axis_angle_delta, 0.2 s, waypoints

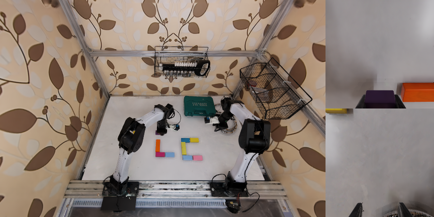R 369 -299 72, 0 20 -98, 100 -1 0, 40. L 342 75 50, -1 1 -100, -100 3 1, 29. Camera -127 59 889, 63 1 -77, 1 -100 -1

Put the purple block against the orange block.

right position: 0.0 0.1 0.0; rotation: 0.81 0.58 -0.09 0.5; gripper: 4.0
left position: -0.2 -0.6 -2.4; rotation: -0.58 -0.81 -0.09 1.0; gripper: 0.0
